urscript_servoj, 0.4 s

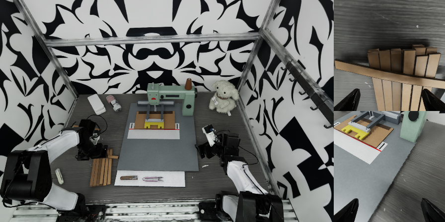R joints -8 61 22 -2 -29 -22, 295 -261 105, 71 39 -59, 48 -88 0, 89. L joints -1 88 50 -48 0 -7, 253 293 47, 5 -1 -100, 7 -100 2, 87. Camera -132 -77 875, 64 0 -77, -2 -100 -2
servoj([-0.1462, 1.0723, 0.3776, -0.0396, -0.5140, -0.3897]) # right
rq_move(1) # right
servoj([-0.0242, 1.5304, 0.8767, -0.8302, 0.0002, -0.1169]) # left
rq_move(6) # left

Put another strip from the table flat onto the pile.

rq_move(0) # right
servoj([-0.0543, 1.5411, 0.9523, -0.8907, -0.0075, -0.2558]) # left
rq_move(33) # left
